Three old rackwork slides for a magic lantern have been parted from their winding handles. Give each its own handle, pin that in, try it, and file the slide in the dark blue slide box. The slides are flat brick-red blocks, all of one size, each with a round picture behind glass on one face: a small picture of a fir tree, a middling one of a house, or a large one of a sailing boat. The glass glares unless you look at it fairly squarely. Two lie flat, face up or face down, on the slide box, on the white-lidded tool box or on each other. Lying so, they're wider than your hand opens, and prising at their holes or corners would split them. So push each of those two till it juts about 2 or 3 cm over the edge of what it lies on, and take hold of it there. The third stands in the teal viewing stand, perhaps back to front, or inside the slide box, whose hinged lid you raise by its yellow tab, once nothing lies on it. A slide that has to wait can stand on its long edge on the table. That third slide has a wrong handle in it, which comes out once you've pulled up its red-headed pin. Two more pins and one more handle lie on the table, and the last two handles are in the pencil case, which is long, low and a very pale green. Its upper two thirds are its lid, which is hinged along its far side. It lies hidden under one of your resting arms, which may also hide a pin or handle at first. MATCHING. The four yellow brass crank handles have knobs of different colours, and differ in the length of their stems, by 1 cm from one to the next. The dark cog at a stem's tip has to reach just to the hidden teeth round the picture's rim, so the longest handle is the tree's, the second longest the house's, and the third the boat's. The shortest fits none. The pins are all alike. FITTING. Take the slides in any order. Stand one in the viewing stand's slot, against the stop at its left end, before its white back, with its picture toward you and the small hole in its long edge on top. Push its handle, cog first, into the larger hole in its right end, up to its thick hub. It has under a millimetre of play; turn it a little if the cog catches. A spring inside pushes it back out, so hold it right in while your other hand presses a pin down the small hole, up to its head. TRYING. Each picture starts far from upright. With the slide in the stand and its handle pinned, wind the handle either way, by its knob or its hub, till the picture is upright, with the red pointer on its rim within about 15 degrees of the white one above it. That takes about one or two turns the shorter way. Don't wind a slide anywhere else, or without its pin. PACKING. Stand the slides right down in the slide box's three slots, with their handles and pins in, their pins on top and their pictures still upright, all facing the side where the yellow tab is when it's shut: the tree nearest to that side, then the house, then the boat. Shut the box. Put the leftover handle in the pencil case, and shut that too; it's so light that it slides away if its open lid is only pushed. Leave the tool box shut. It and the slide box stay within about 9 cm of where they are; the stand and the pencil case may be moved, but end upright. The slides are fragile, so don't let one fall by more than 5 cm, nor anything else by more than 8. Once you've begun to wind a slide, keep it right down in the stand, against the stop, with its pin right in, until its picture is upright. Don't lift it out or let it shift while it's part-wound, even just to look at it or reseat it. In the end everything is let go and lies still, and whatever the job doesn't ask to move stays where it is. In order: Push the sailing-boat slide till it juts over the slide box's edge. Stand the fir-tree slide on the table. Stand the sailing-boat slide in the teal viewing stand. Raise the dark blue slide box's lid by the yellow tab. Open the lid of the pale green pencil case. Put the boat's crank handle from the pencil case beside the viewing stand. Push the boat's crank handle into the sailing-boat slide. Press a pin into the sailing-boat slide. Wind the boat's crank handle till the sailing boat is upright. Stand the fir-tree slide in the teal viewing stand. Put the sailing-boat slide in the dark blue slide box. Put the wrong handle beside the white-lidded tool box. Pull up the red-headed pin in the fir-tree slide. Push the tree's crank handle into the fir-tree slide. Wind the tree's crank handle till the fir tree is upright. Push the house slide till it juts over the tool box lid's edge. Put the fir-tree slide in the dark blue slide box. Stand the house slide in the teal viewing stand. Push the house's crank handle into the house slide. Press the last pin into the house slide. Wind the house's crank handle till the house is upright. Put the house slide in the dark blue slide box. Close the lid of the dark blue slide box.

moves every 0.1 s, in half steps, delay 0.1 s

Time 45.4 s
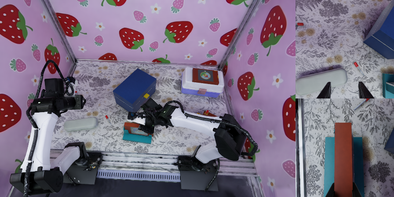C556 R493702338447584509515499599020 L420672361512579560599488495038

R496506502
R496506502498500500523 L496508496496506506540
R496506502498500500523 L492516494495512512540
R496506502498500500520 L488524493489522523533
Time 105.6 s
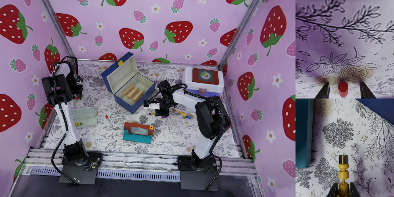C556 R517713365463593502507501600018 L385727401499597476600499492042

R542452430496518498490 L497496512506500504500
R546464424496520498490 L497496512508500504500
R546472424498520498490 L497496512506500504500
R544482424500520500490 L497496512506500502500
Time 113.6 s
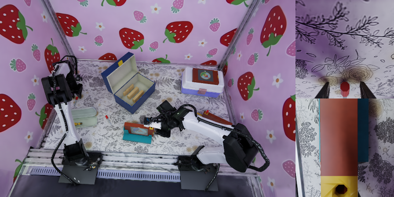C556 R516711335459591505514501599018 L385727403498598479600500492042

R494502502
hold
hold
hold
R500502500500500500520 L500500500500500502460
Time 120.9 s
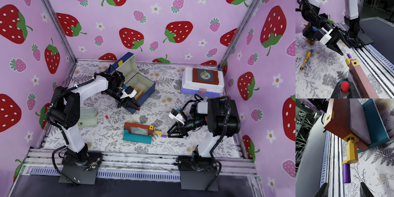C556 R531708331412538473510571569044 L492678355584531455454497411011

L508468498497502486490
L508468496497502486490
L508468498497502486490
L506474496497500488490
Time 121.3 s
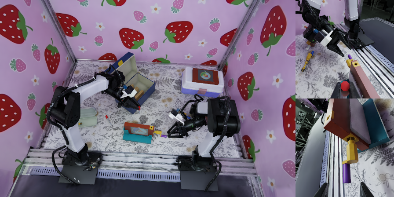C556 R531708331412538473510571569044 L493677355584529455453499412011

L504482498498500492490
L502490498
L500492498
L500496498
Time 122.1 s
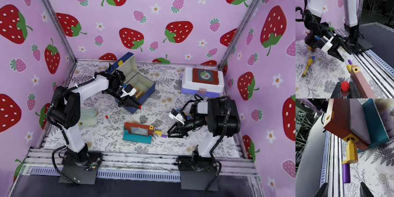C556 R531708331412538473510571570042 L494674354586524454453499412011

R486520499498506498494
R480514501
R478506505 L498504500
R478502505502504504500 L498504500
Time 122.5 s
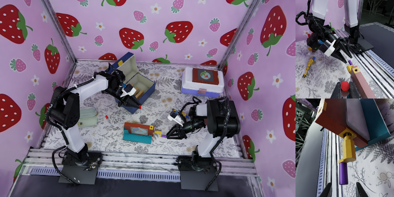C556 R530711329413541473512572569033 L494674354586524455453500412011

R478500505502504506500 L498504500
R478500503502502506500 L498504500
R480498503502502506500 L498504500
R484496505502504508500 L498504500
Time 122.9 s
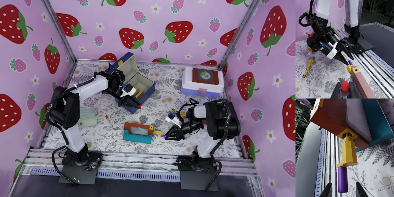C556 R528713328413542473513571570033 L494674354586524455453500412011

R488494507502504508500 L498504500
R490492508500504508500 L498504500
R492490508500504508500 L500504500
R492490508500502508500 L500504500
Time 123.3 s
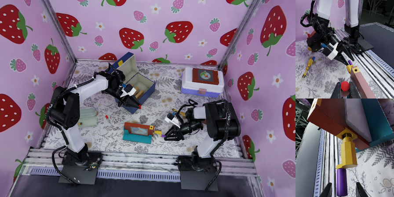C556 R527713328413542473513570570033 L494674354586524455453500412011

R492490506500502508500 L500504500
R492492506500502506500
R494494506
R496498504
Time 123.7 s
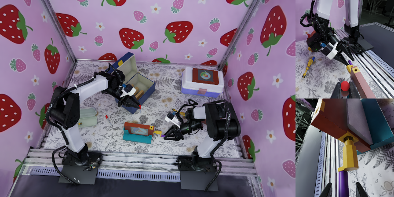C556 R526712328412540474512571570033 L494674354586524455453500412011

R498498504
hold
hold
hold
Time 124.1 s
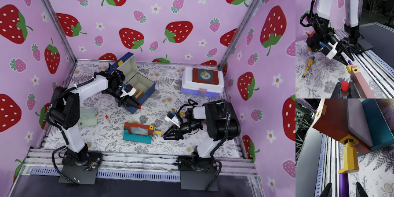C556 R526712329412539475511571570033 L494674354586524454453500412011

hold
R502502500500500500477 L511500485498506500490
R502502500500500500477 L525496471498512500490
R502502500500500500488 L542486452498522500490
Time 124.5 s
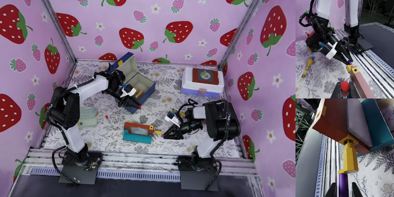C556 R526712329412539475511571570017 L494674353585524454452500412011

L551478441498528500490
L542476458500520500490
L544486458500520498490
L544496458500522500490
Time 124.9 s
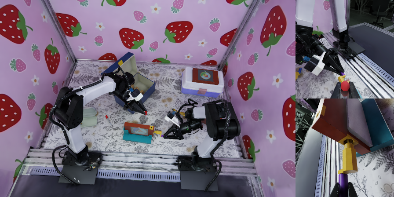C556 R526712329412539475511571570012 L501672344578524442440500420011

L542496466500520498490
R496500500 L535512474500514500490
R492498500498500500500 L519526485500508500490
R492498502496502498500 L512532493
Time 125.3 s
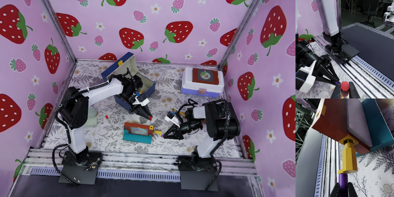C556 R526712329412539475511570570012 L507672337571524434432501427011

R492498504 L510534497
R488496505 L508524500
R486494505 L508512502
R482492505 L508508504
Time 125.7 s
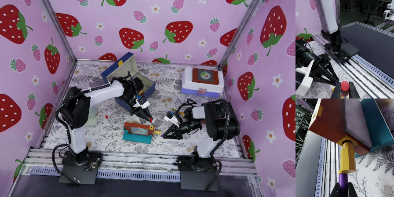C556 R525712329412540474512572569012 L508676337571524434432501427011

R482490505502502502500 L506508502
R482486507504502508500 L504508502
R481482511509502512500 L504508502
R483482511509502514500 L504506500
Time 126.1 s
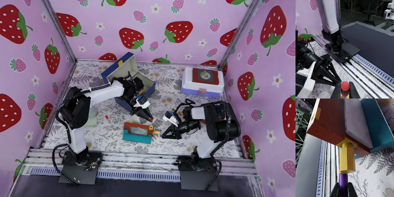C556 R524712329413541473513572568012 L508676337571524434432502427011

R481478513509502516500 L502504500
R483476513507502516500
R487476513507504514500
R489478513507504514500
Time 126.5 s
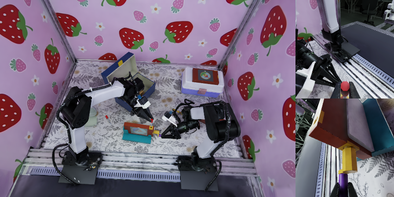C556 R523712329412540473511571569012 L508677337571524434432501427011

R489480513507504512500
R489480513507504512500
R489480513507504512500
R489480513507504512500
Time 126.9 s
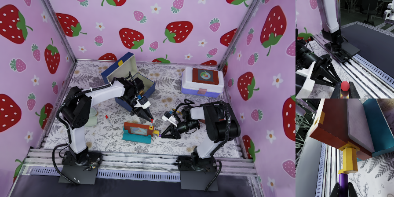C556 R522711329412539473511571569012 L508677337571524434432501427011

R491484510506504510500
R492488508505502510500
R492488508505502510500
R492488508505502510500
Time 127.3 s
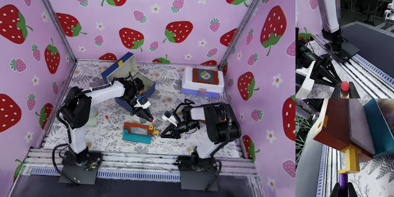C556 R522711329411538474511571569012 L508677337571524434432501427011

R492488508504502508500
R492488508504502508500 L500506500500500502490
R492488508505502510500 L500510500
R492488508505502510500 L500514498
R492488508505502510500 L498516496502500504490
R492488508505502510500 L500512496
R492488508504502508500 L500506498
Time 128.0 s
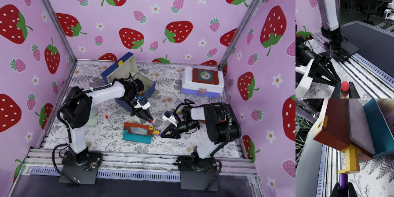C556 R522711329411538474511571569012 L508679337571525434432499427011

R492488508505502510500
R492488508505502510500
R492488508505502510500
R492488508505502510500
R492488508505502510500
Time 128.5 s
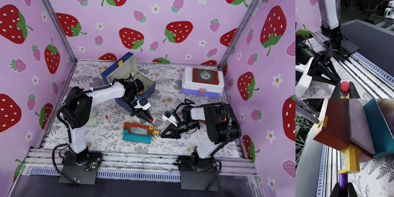C556 R522711329411538474511571569012 L508679337570526434432499427011

R492488508505502510500 L500498498
R492488508505502510500 L500496498
R492488508504502508500 L500496498
R492488508504502508500 L500496498
R492488508505502510500 L500494500
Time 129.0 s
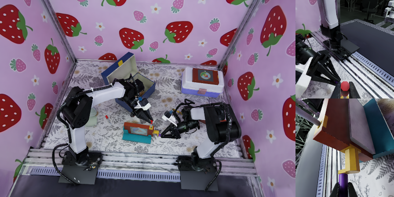C556 R522711329411538474511571569012 L508680336570527434432499427011

R492488508505502510500 L500494500
R492488508505502510500 L500494500
R492488508505502510500 L500494500
R492488508505502510500 L500494500
R492488508505502510500 L500494500
R492488508505502510500 L500496500
R492488508505502510500
R492488508505502510500 L500502500
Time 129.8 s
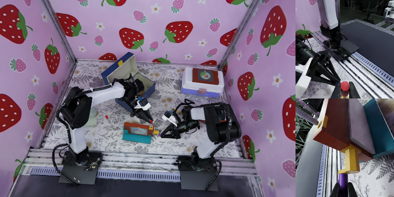C556 R522711329411538474511571569012 L508679336570527434432499427011

R492488508505502510500 L500506502
R492488508505502510500 L500510500
R492488508505502510500 L500514500
R492488508505502510500 L500518500
R492488508505502510500 L500518500
R492488508505502510500 L500516500
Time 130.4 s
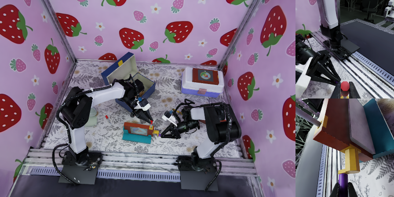C556 R522711329411538474511571569012 L508680336570526434432500427011

R492488508505502510500 L500514500
R492488508505502510500 L500512500
R492488508505502510500 L500510500
R492488508505502510500 L500510500
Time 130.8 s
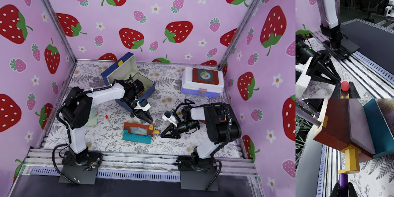C556 R522711329411538474511571569012 L508681336571526434432500427011

R492488508505502510500 L500510500
R492488508505502510500 L500510500
R492488508505502510500 L500510500
R492488508504502508500 L500508500
R492488508505502510500 L500508500
R492488508505502510500 L500506500
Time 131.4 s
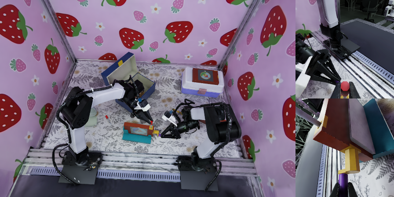C556 R522711329411538474511571569012 L508681336571526434432500427011

R492488508505502510500
R492488508505502510500
R492488508505502510500
R492486508505502510500 L500508500
R490484508505502510500 L502518502502500498490
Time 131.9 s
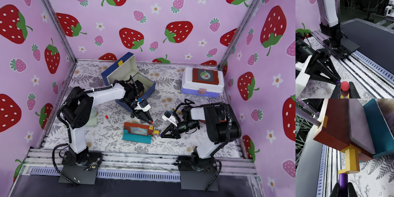C556 R522711329411538474511571569012 L508682336570526434432500427011

R490482508505502510500 L502526502
R488480509505502510500 L500528502
R488480509506502510500 L500528502
R488480509506502510500 L500526502
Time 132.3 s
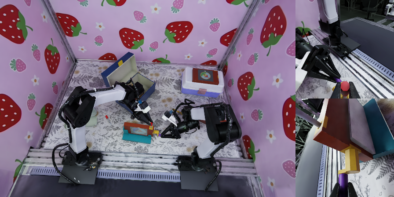C556 R522710329411538474511572569012 L508686336570526434432500427011

R490482508506502510500 L500526502
R490484508506502510500 L500526502
R490486508506500510500 L500520502
R490486508506500510500 L500514502500500500490
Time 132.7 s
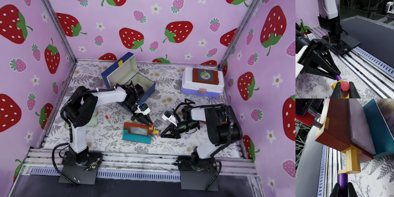C556 R522710329411539475512571569012 L508690336570526434432500427011

R490486508505500510500 L500514502
R490486508505500510500 L498514502
R490486508505500510500 L494522502502500506490
R490486508505500510500 L490530501505500512490
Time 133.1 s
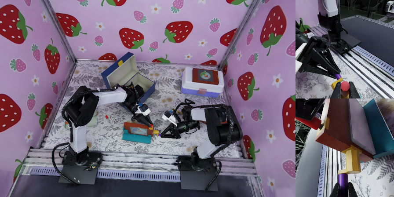C556 R522710329411539475512571569012 L508692336570526434432500427011

R490486508505500510500 L488534501505500514490
R490486508505500510500 L488536501507500514490
R490486508506500510500 L488536501507500514490
R490486508505500510500 L486540501507502518490
R490486508505500510500 L484546501507502520490
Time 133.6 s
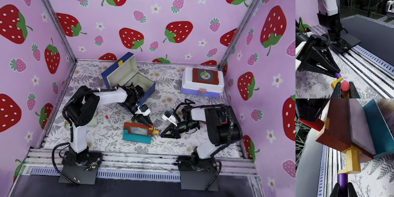C556 R522710329411539475512571569012 L508692336570527434432500427011

R490486508505500510500 L480552501507500522490
R490486508506500510500 L480556499505500526490
R490486508505500510500 L480556499505500526490
R490486508505500510500 L480556499505500526490
R490486508505500510500 L480554499505500524490
R490486508505500510500 L480554499505500524490
R490486508505500510500 L480554499505500524490
R490486508506500510500 L480554499505500524490
R490486508505500510500 L480554499505500524490
R490486508505500510500 L480554499505500524490
R490486508506500510500 L480554499505500524490
R490486508505500510500 L480554499505500524490
R498494498500498504500 L480554499505500524490
R507502488496498496500 L480554499505500524490
R506488496498500500500 L480554499505500524490
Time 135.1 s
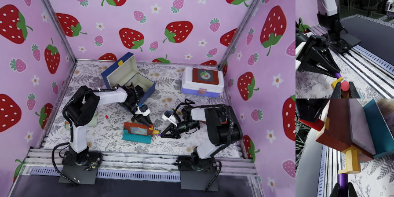C556 R522710329411539475512571569012 L508692336570527434431500427011

R504474504498502504500 L480554499505500524490
R505472512500502504500 L480554499505500524490
R505474520 L480554499505500524490
R507482526504500500500 L480554499505500524490
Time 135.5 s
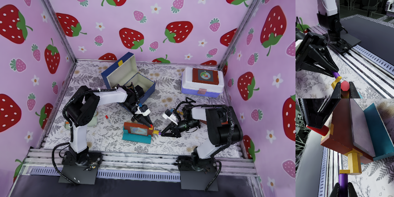C556 R522707331411538476511571570012 L508692336570527434431500427011

R508488530506500500500 L480554499505500524490
R510500532506498498500 L480554499505500524490
R512508537510498497500 L480554499505500524490
R514520543514500495500 L480554499505500524490
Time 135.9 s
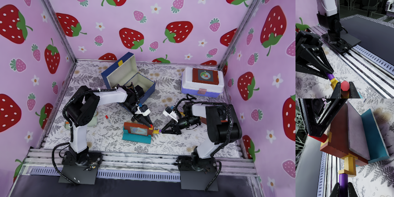C556 R523706335411538476511570571012 L508692336570527434431500427011

R514528543518498491500 L480554499505500524490
R512536531512498491500 L480554499505500524490
R511542521508498492500 L480554499505500524490
R506544510504498492500 L480554499505500524490
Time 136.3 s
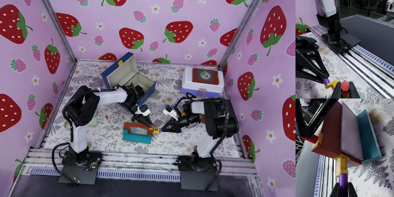C556 R523709337411538476511570571012 L508692336570527434431501427011

R500542496500498494500 L480554499505500526490
R501540484500496492500 L480554499505500524490
R503540476497496490500 L480554499505500524490
R502534468494496490500 L480554499505500524490
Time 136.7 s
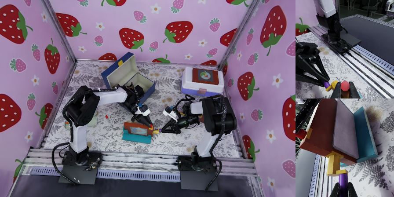C556 R523712337411538476511569571012 L508692336570527434431501427011

R500530458490496491500 L480554499505500524490
R500520452486496493500 L480554499505500524490
R497508450486498495500 L480554499505500526490
R498494452484498495500 L480554499505500524490
